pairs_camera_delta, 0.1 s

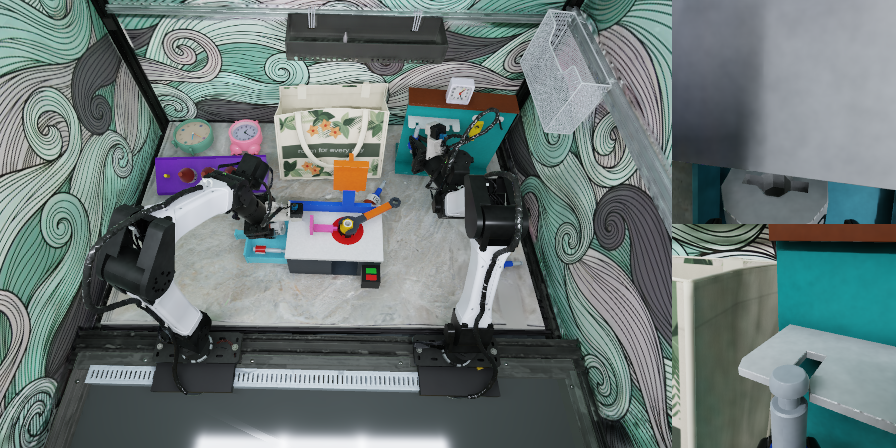R 222 -236 1038, -41 -78 46, 91 -35 22, 16. L -170 5 977, 27 35 90, 2 93 -36, 56. Camera 931, 1 -51 -86

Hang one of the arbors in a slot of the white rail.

R: position x=+0 y=+0 z=+0 rotation rx=+0.0 ry=+0.1 rz=+0.1 grip=-16 | L: position x=+9 y=+9 z=+19 rotation rx=+0.3 ry=+0.4 rz=-0.7 grip=-1
